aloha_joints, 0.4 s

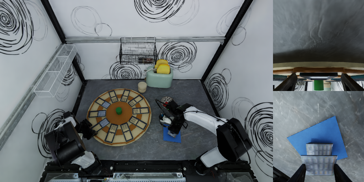R joints 30 89 55 -56 -1 -29, 220 -182 67, 0 0 -100, 84 -54 0, 51. L joints 33 87 40 -42 28 -96, 232 370 40, 31 -37 -88, 76 65 -1, 74. Camera -123 66 885, 64 0 -77, 0 -100 0
[0.580, 1.514, 0.706, -0.728, 0.496, -1.677, 0.78, 0.518, 1.551, 0.958, -0.985, -0.018, -0.500, 0.53]

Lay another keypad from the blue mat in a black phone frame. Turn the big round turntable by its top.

[0.582, 1.527, 0.698, -0.712, 0.495, -1.671, 0.79, 0.518, 1.551, 0.958, -0.985, -0.018, -0.500, 0.48]
